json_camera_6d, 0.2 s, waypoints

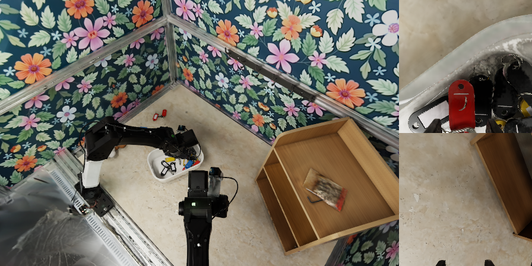R 79 242 796, 50 21 84, 86 -1 -50, 33. L -94 94 1109, 6 22 97, 98 16 -9, 34. Camera 1010, 0 -56 -83
{"right": {"position": [0.079, 0.242, 0.796], "rotation": [0.093, -0.978, 0.187, 0.863, -0.015, -0.505], "gripper": 0.033}, "left": {"position": [-0.094, 0.094, 1.109], "rotation": [0.174, -0.963, 0.206, 0.983, 0.157, -0.094], "gripper": 0.034}}

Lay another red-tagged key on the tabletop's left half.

{"right": {"position": [0.079, 0.242, 0.796], "rotation": [0.094, -0.978, 0.186, 0.862, -0.014, -0.506], "gripper": 0.034}, "left": {"position": [-0.097, 0.099, 1.123], "rotation": [0.168, -0.961, 0.218, 0.984, 0.149, -0.101], "gripper": 0.033}}
